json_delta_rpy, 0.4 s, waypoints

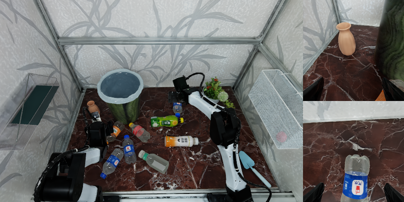R 565 -120 99, 60 0 -80, -4 -100 -3, 91. L 373 346 110, 86 31 -41, 32 -95 -5, 91. Camera -109 60 886, 64 -1 -77, -1 -100 0

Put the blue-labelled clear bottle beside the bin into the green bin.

{"right": {"position": {"x": -14.6, "y": -2.1, "z": -14.2}, "rotation": {"roll": -2.0, "pitch": 7.3, "yaw": -3.0}}}
